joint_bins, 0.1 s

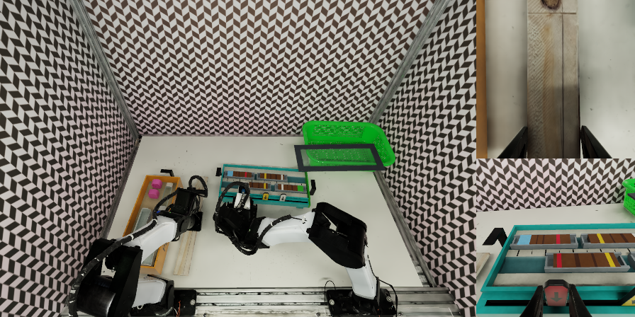R joints 65 119 69 11 66 38, 329 54 117, 96 -9 -27, -9 -100 -1, 21. L joints -15 74 29 -16 -4 -9, 270 245 36, 46 -4 -89, -10 -100 0, 46. Camera -129 80 883, 63 -1 -77, -1 -100 1

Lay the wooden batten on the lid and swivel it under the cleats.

128 129 128 128 128 128 22 128 128 128 128 128 128 95
